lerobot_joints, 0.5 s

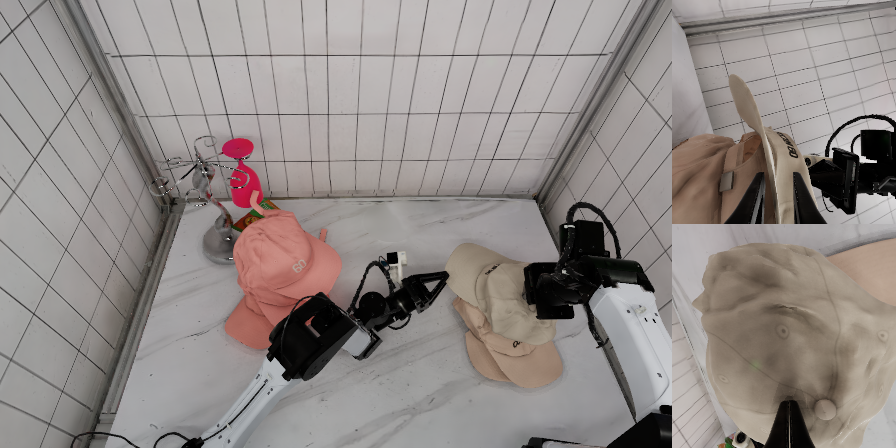R joints -9 77 69 -59 -5 81, 303 -334 186, 39 4 -92, -92 -1 -39, 0. L joints -48 150 82 88 17 -88, 380 -185 133, 39 -87 31, -26 22 94, 18. Camera -96 61 903, 64 0 -77, -1 -100 0
{"right_j1.pos": -9.2, "right_j2.pos": 77.1, "right_j3.pos": 68.8, "right_j4.pos": -58.8, "right_j5.pos": -5.1, "right_j6.pos": 81.3, "right_grip.pos": 0, "left_j1.pos": -47.7, "left_j2.pos": 150.0, "left_j3.pos": 81.9, "left_j4.pos": 87.7, "left_j5.pos": 17.1, "left_j6.pos": -87.6, "left_grip.pos": 19}

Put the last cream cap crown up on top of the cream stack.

{"right_j1.pos": -9.2, "right_j2.pos": 77.1, "right_j3.pos": 68.8, "right_j4.pos": -58.8, "right_j5.pos": -5.1, "right_j6.pos": 81.3, "right_grip.pos": 0, "left_j1.pos": -48.4, "left_j2.pos": 147.3, "left_j3.pos": 83.4, "left_j4.pos": 77.9, "left_j5.pos": 16.3, "left_j6.pos": -87.6, "left_grip.pos": 20}
